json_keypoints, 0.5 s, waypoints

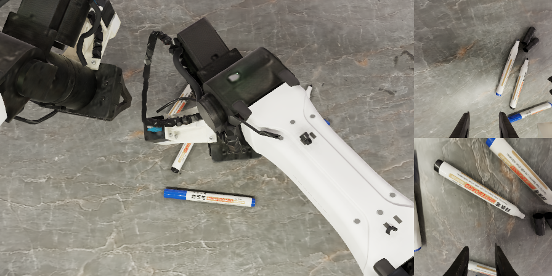R 331 -19 53, 6 3 -100, 98 20 7, 30. L 352 148 99, 16 -30 -94, -13 -95 28, 32. Camera 163 -5 751, 22 2 -98, 11 -99 0
{"right": {"points": [324.1, -22.2, 173.2, 307.0, -23.9, 51.8, 355.8, -13.7, 55.1]}, "left": {"points": [332.8, 184.2, 211.7, 348.9, 123.6, 106.1, 355.8, 173.0, 91.6]}}

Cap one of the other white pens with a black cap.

{"right": {"points": [415.7, -35.9, 153.3, 410.0, -40.4, 31.1, 450.7, -14.2, 38.0]}, "left": {"points": [332.9, 184.2, 211.7, 348.9, 123.3, 106.2, 355.9, 173.3, 91.5]}}
